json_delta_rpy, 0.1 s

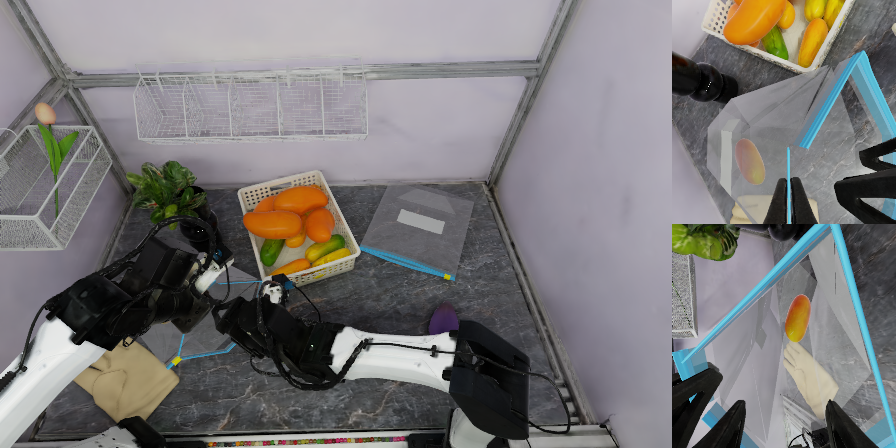R 207 144 194, 49 76 -43, -13 -42 -90, 61. L 236 187 242, 57 -11 -82, -63 -70 -34, 1. Camera -121 -60 875, 63 -1 -77, -3 -100 -1

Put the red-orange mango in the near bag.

{"right": {"position": {"x": 0.1, "y": -6.2, "z": 14.8}}, "left": {"position": {"x": 0.4, "y": 0.1, "z": 0.9}, "rotation": {"roll": -0.2, "pitch": -0.2, "yaw": 0.1}, "grip": 0.00}}
